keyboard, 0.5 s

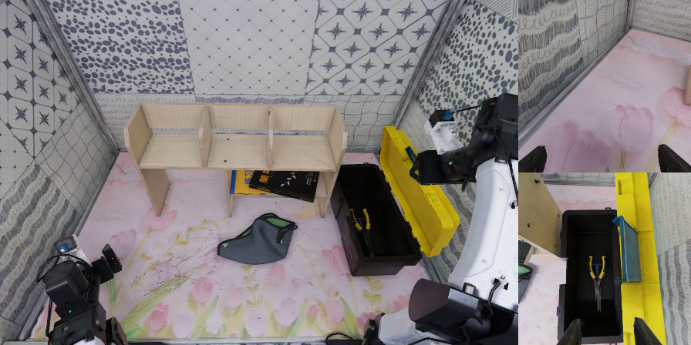R 378 440 415, 1 81 58, 100 -3 2, 39. L -440 681 322, -44 38 81, 87 -1 48, 88. Camera 799, 1 73 68, 100 -1 0

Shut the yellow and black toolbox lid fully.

R> d71 f40 w3 i1 e4 j1
